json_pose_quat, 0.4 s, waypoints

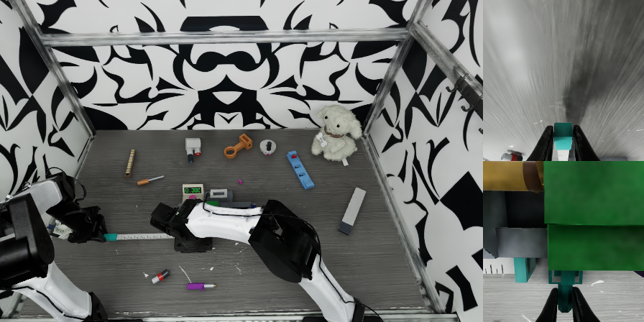R 235 82 34, 24 0 -97, 2 -100 1, 13. L 264 375 39, 1 -24 -97, 100 2 1, 17. Camera -130 -47 861, 64 -1 -77, -1 -100 0
{"right": {"position": [0.235, 0.082, 0.034], "rotation": [0.004, 0.993, 0.009, 0.119], "gripper": 0.013}, "left": {"position": [0.264, 0.375, 0.039], "rotation": [0.090, 0.697, 0.707, -0.082], "gripper": 0.017}}

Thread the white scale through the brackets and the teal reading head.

{"right": {"rotation": [0.004, 0.993, 0.010, 0.119], "gripper": 0.000}, "left": {"position": [0.264, 0.365, 0.037], "gripper": 0.003}}
